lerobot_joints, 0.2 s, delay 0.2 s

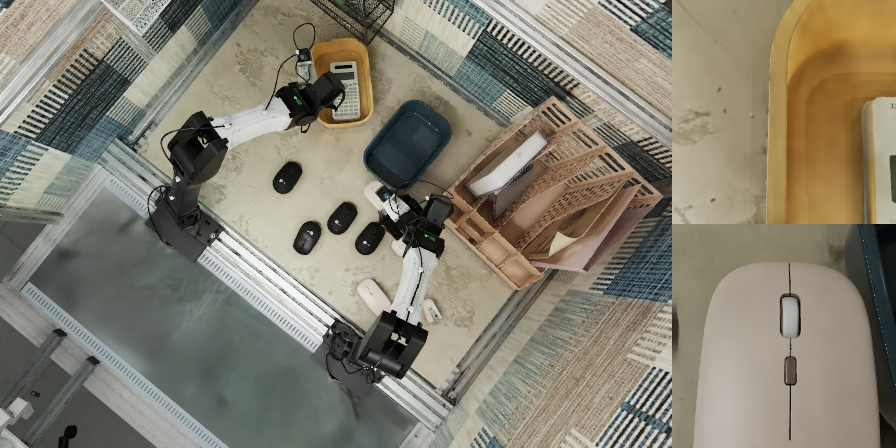R joints 14 105 69 -34 -33 -63, 364 -125 76, 14 60 -79, 99 -16 5, 54. L joints -17 121 88 -28 -31 -54, 502 245 68, 53 38 -76, 68 -72 11, 66. Camera 202 -97 1187, 3 5 -100, 62 -79 -2
{"right_j1.pos": 13.7, "right_j2.pos": 105.2, "right_j3.pos": 68.8, "right_j4.pos": -33.6, "right_j5.pos": -33.3, "right_j6.pos": -62.5, "right_grip.pos": 58, "left_j1.pos": -16.9, "left_j2.pos": 120.9, "left_j3.pos": 87.7, "left_j4.pos": -28.4, "left_j5.pos": -31.2, "left_j6.pos": -54.3, "left_grip.pos": 71}

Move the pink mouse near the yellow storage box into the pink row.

{"right_j1.pos": 23.4, "right_j2.pos": 88.2, "right_j3.pos": 52.9, "right_j4.pos": -27.8, "right_j5.pos": -15.7, "right_j6.pos": -35.3, "right_grip.pos": 45, "left_j1.pos": -16.9, "left_j2.pos": 120.9, "left_j3.pos": 87.7, "left_j4.pos": -28.4, "left_j5.pos": -31.2, "left_j6.pos": -54.3, "left_grip.pos": 69}
